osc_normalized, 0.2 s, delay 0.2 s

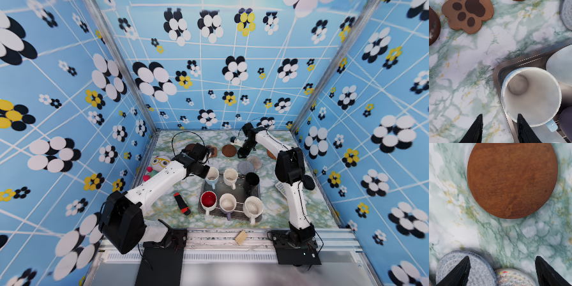R 474 -115 55, 11 22 -97, 86 -52 -2, 71. L 298 136 140, 36 -18 -92, -45 -89 0, 39. Camera -46 67 798, 64 1 -77, 0 -100 -1

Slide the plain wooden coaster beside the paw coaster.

[0.000, -0.003, 0.001, -0.003, -0.004, -0.004, -0.51, 0.002, -0.001, 0.001, 0.005, 0.001, -0.001, 0.19]
